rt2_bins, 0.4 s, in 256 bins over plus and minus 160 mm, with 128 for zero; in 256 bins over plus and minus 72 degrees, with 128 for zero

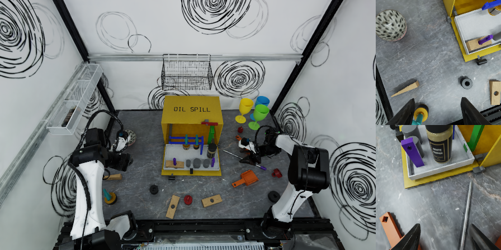R 336 -247 81, 12 69 -72, 96 -26 -8, 63. L 239 328 231, 44 -17 -88, -34 -94 1, 59. Camera -119 63 901, 64 -2 -77, -1 -100 1

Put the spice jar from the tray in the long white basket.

0 139 163 126 141 123 137 75 128 128 128 128 128 128 88
